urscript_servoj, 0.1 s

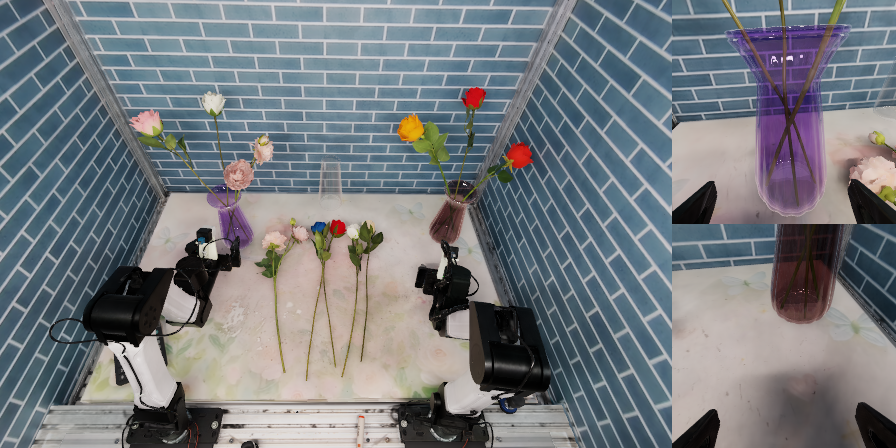R joints -7 90 23 40 2 1, 381 -367 70, 87 -16 -46, -18 -98 1, 92. L joints -4 109 30 74 0 2, 455 275 121, 99 -7 -8, -8 -100 -4, 92. Camera -133 -45 900, 64 -2 -77, -1 -100 2
servoj([-0.1243, 1.5713, 0.3954, 0.6983, 0.0418, 0.0096]) # right
rq_move(0) # right
servoj([-0.0620, 1.9058, 0.5300, 1.2982, 0.0078, 0.0398]) # left
rq_move(0) # left

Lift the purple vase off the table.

servoj([-0.0542, 1.9575, 0.5735, 1.3613, 0.0614, 0.0080]) # left
